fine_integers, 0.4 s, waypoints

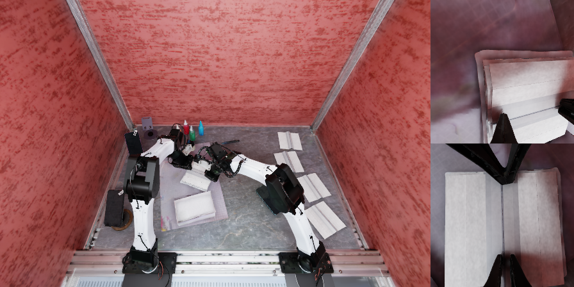R 378 90 36, 20 45 -87, 92 -39 1, 7. L 418 180 35, 6 -38 -92, -36 -87 34, 0. Camera -118 62 891, 63 -1 -77, 0 -100 1
37821,8987,3575,-23353,-15464,-6209,670,41840,18026,3478,27137,-4916,1792,0

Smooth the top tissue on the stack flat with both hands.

37573,8740,1770,-23541,-15528,-5676,572,41084,18219,1485,27161,-4921,1148,0
